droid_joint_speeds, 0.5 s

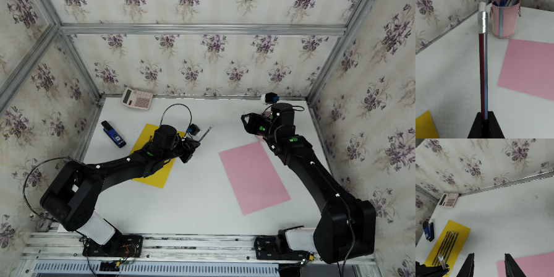R joints 11 79 60 -10 -15 26, 403 -174 242, 78 43 -45, 18 -85 -50, 31. L joints -33 93 49 13 15 13, 356 17 136, 56 -67 -49, -79 -60 -9, 3. Camera -118 -30 868, 57 0 -82, 1 -100 1

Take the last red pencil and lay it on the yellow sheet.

[-0.32, 1.03, 1.41, -1.25, 0.17, -0.19, 0.64, 0.17, 0.25, 0.60, -1.20, -0.33, -0.53, 1.00]
